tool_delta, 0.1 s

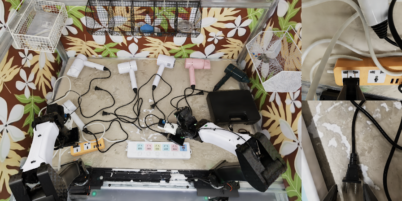R 94 871 317, -44 88 17, 38 1 93, 37. L -364 822 264, 0 100 0, 97 0 26, 15. Camera 898, 0 86 52, 100 1 0

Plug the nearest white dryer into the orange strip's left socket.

R504502507499501501498 L501500500500500500485
